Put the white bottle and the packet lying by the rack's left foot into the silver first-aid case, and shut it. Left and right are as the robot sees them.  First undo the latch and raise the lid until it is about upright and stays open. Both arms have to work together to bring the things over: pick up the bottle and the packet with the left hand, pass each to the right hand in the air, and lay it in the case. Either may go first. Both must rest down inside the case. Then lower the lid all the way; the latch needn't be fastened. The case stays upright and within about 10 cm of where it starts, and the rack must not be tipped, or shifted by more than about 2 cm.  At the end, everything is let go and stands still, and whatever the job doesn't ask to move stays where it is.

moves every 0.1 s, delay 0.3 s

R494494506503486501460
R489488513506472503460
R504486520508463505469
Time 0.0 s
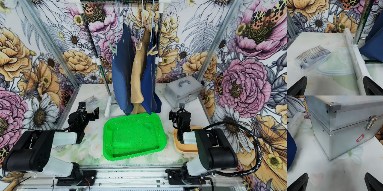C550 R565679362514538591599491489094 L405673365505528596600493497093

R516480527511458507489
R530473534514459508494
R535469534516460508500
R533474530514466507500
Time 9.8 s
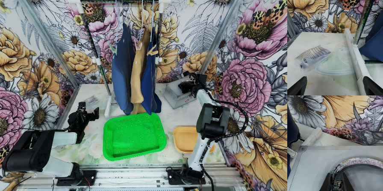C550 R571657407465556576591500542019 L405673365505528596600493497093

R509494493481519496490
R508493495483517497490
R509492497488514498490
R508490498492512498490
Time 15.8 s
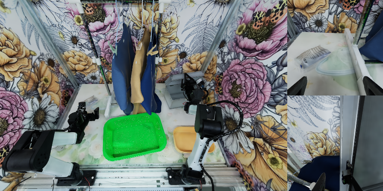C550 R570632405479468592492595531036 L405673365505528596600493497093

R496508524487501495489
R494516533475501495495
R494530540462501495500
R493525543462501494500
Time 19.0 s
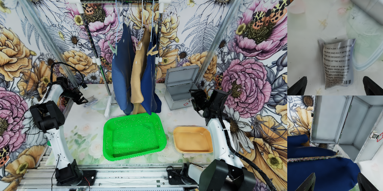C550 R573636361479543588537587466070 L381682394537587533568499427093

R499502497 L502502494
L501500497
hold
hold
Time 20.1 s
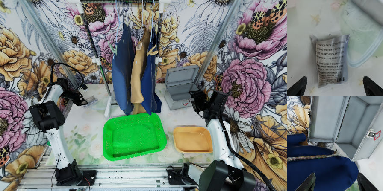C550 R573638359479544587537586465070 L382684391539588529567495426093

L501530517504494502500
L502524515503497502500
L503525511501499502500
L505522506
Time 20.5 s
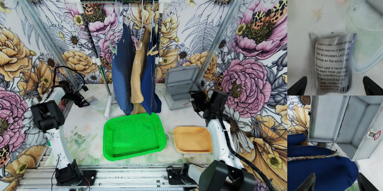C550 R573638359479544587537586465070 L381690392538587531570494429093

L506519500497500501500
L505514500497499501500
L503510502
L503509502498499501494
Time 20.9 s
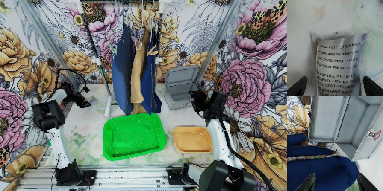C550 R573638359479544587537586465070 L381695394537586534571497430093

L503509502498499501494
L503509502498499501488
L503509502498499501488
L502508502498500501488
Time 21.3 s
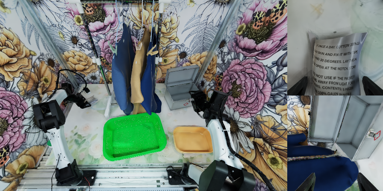C550 R573638359479544587537586465070 L382696393538586533571496430091

L500506502499500501488
L499504501499500501488
L499505499499500501488
L499504499499500501488
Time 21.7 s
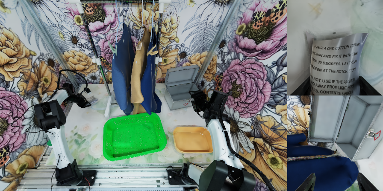C550 R573638359479544587537586465070 L382697394538587533572495430075

L499504499499500501494
L499504499499500501494
L499504499499500501494
L499504498499500500504
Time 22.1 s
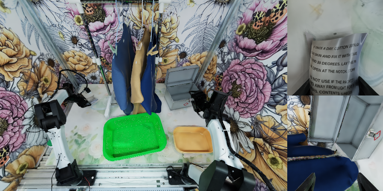C550 R573638359479544587537586465070 L382697394537587533572496430070

L499504498
L499504498
L499503498
L500492490496500499490
L500481482493501498490
L497462481495500498490
L495445481498499497490
L502431479506498496490
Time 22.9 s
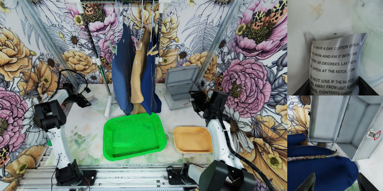C550 R573638359479544587537586465070 L382697394537587533572496430070

L507418478513496496490
L520413464516495494490
L531414457518494492490
R490499493503497501521 L540423449516494490490
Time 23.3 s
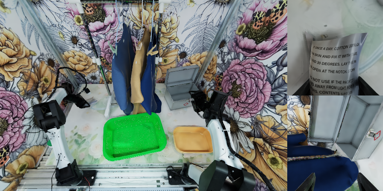C550 R573638359479544587537586465070 L383694389538589524572487432070

R480500487505495503520 L543432445514494489490
R464505473506493504511 L543438445512494488490
R454507464507491505500 L546440445512494488490
R444509459507490505500 L549445448512493489490
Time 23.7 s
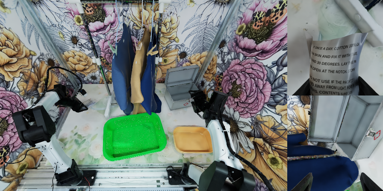C550 R572639358479544587537586466084 L391677368540586530576487437070

R444510459508490505500 L551449450512491490490
R444509464508491505500 L555457456512489490490
R445509469509492505500 L557462461512488490490
R440503476510490505500 L559470468513486491490
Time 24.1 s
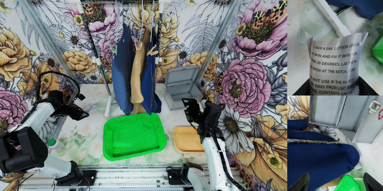C550 R558643345469537587536590474089 L404666348543583536580483442070

R437498482512488505500 L560475475514484491490
R432493488513486505500 L563480481514484490490
R428491492513484505500 L564481486515483488490
R426493495512482504500 L565482487514485487490
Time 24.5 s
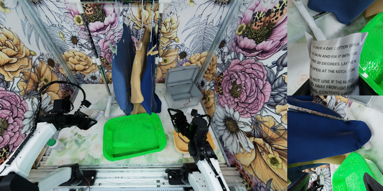C550 R535646332452527583535593490089 L424661332545578543582482446070

R425495497511481504500 L567481485514486485490
R434498498509483503500 L561481486513490485490
R441499497507484503500 L556482486511492486490
R458499498505489502500 L541485490508496489490
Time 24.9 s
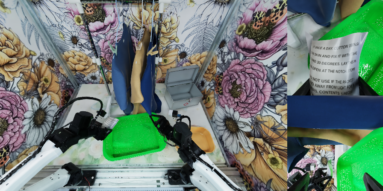C550 R509649327431521569534594505089 L448663320546575547583483447070

R469497500504492501500 L531487490505500491490
R480489502504496502500 L518482496505500490490
R487484503505498502500 L510479501505499490490
R490483503505498502500 L506477504506499490490
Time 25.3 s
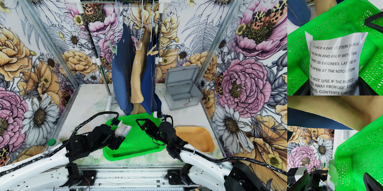C550 R493658325422525557535593508089 L466667311548573548581484444070

R492485503505499502500 L505477504506499490490
R493487503504499502500 L506478504505500490490
R493488503504499501500 L506478503505500490490
R494490502503499501500 L505480502504500492490
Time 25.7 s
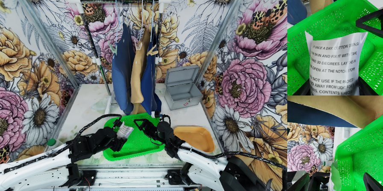C550 R490658325420525555535593509089 L468667310548573549582484444070

R496493501 L503486501503500494490
R498498500 L502493500501500497490
L501498500
hold
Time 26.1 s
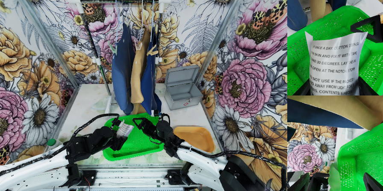C550 R489655326419522555533594512089 L469663311552568552581480444070

hold
hold
hold
R490500501500504501489
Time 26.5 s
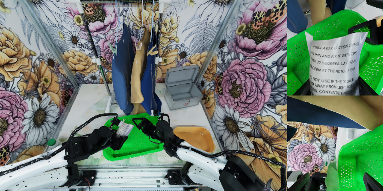C550 R488655326419522555533593513089 L469662311553567552580479444070

R480499502499507502489
R469501495498506502493
R467502492498506502500
R474505486498503501500
R480510482498500499500
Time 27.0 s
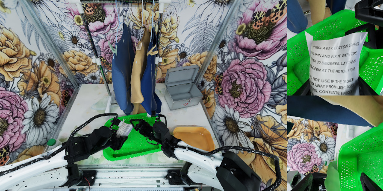C550 R483656324419523555535593513079 L469662311553567552580479444070

R492507490
R499504497
R503502503498503501460
R503502503498503501460
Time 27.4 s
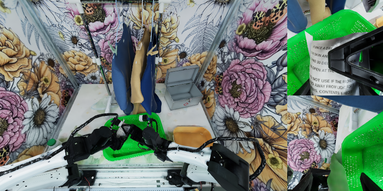C550 R473658318418524553536592513079 L469662311554567552580479444070

R503502503498502501460
R502501502499502501460
R501498501499501502469
R501498501499501503471
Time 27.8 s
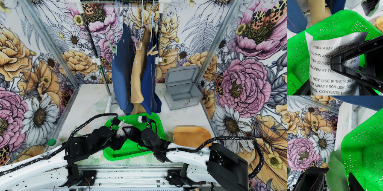C550 R473659317419525553537592512036 L469662311554566552580479444070

R501498501499501502471 L500501500500501501524
R501498501499501502472 L500501500500501501524
R505497505498496500473 L492499494499500503517
R510501509497492495473 L485497488497500506500
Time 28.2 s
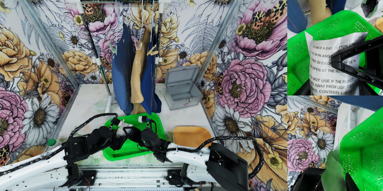C550 R473660317420526554538592512029 L469661311554566552580478444073

R522498520495493493473 L482491483496503507500
R529493526494495493490 L483484480496506506500
R547494515491499493490 L475483482493511508487
R561499501488502492490 L465488482490516511487
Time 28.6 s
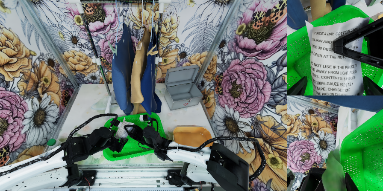C550 R475658321419525553535593509028 L467663309552570550581480444092

R572503484486503492490 L446490492485517515493
R575509476484503492490 L434491497482518518500
R574516472483502492490 L426490503481516519500
R571520471481501493490 L426491503480517520500
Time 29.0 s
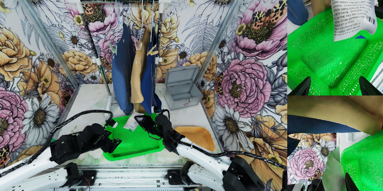C550 R488651330422526557534594503028 L461658306551575543578481440080

R570516480482504495490 L423497500480516521500
R570505489485507498490 L420499497480515522500
R572498506487513498490 L418503490481515521500
R574498519487518498490 L417504487482514520500
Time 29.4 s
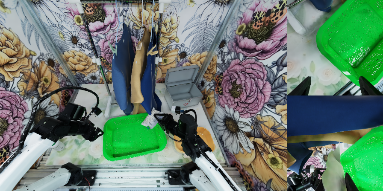C550 R519643328432529567532594491028 L433653316534590528581488442080

R573507532483522500490 L417510482483513520500
R574511540481525501490 L417513480484512519500
R568514544480525501490 L418515476484510519500
R566516547478525500490 L419515476485509518500
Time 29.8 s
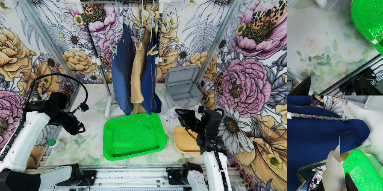C550 R548639335453536580527593474028 L406655319515598510580494441080

R551516552477520498490 L429514477486507515500
R541520557475516498490 L438513478487505513500
R523524561474510497490 L459511482489502507500
R506526562473504497490 L475509484491500503500
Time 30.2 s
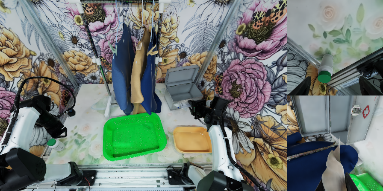C550 R570643352473552581515586450028 L379661314497600496579499439080

R496523556476499497490 L490505488494500500500
R494520549479498497490 L497502491495500499500
R495515534485497498490 L501501492496500498500
R494510525490497499490 L502501493496500498500
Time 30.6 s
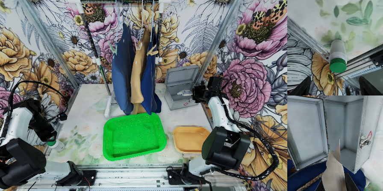C550 R580645374483566573512575435028 L366664310489599488579501439080

R494511507491497500490 L502501493497500498500
R494512496491497501490 L502501493497500498500
R494514489491498501490 L503501493497500498500
R494515489491498501490 L503501494497500498500
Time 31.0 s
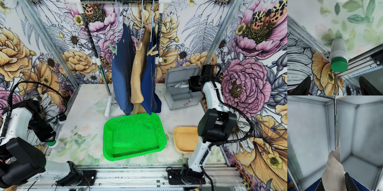C550 R579645395484572568515570430028 L365664309489599487579501439080

R494514490492498501490 L503501496
R494514491492497501490 L502500497
R494512492493497500490
R495510494495497500490
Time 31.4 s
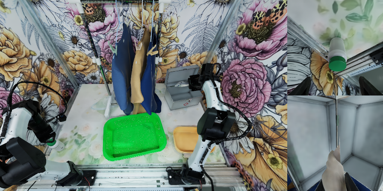C550 R579645395484572567515569429028 L365664308490598485579499439080

R496506495497498500490
R498502497
hold
hold
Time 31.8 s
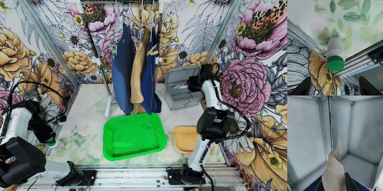C550 R578648393483576563516565426028 L365665307491598484579497439080

hold
hold
R501513504497502499490 L494511505503501503500
R501526508493504497490 L488522509505502505500
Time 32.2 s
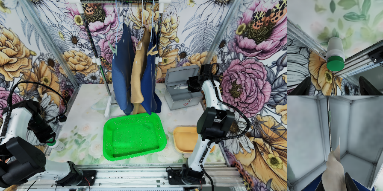C550 R578648393483577562516564425028 L365665307491598484579497439080

R497543519489504497490 L487533506505502504500
R495555528487504497490 L487537504505501504500
R495551530491503497490 L489537502505501504500
R496544526495503498490 L491537501504501504500
R500535519499503498490 L493532500503501502500
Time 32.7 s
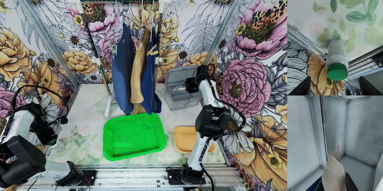C550 R577654395484580558517560422028 L364670307490598484579498438080

R502527519503503499490 L495527499502500501500
R503528516503503499490 L497517499501500501500
R502538511500502500490 L501511498499500500500
R501542505497502500490 L501505499499500500494
